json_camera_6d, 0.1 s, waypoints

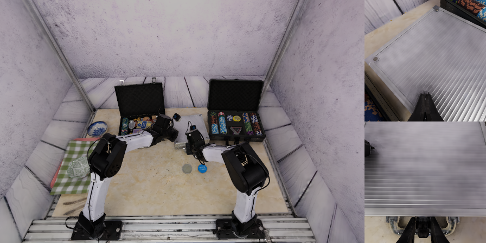R 62 135 982, -11 -1 99, 99 -13 11, 18. L -35 58 1017, 48 -4 88, 78 49 -40, 0. Camera 884, 0 -65 -76
{"right": {"position": [0.062, 0.135, 0.982], "rotation": [-0.127, -0.992, -0.024, 0.986, -0.129, 0.107], "gripper": 0.018}, "left": {"position": [-0.035, 0.058, 1.017], "rotation": [0.414, -0.871, -0.266, 0.776, 0.490, -0.396], "gripper": 0.000}}

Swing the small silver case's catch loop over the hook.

{"right": {"position": [0.063, 0.142, 0.983], "rotation": [-0.124, -0.992, -0.039, 0.986, -0.127, 0.103], "gripper": 0.017}, "left": {"position": [-0.041, 0.085, 1.028], "rotation": [0.449, -0.874, -0.187, 0.772, 0.484, -0.412], "gripper": 0.000}}
